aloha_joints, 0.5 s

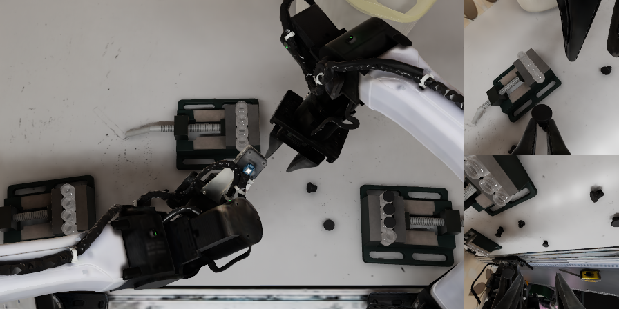R joints 34 99 80 -71 -28 62, 218 -66 145, -25 40 -88, -51 -83 -23, 32. L joints -73 80 44 -18 -36 -18, 189 18 122, 70 -28 -66, -57 -77 -28, 10. Camera -34 3 878, 33 1 -94, 0 -100 -1
[-1.278, 1.393, 0.760, -0.317, -0.633, -0.311, 0.11, 0.586, 1.729, 1.403, -1.242, -0.486, 1.079, 0.34]

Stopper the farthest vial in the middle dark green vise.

[-1.215, 1.420, 0.705, -0.083, -0.642, -0.175, 0.00, 0.625, 1.825, 1.500, -1.182, -0.589, 1.168, 0.36]
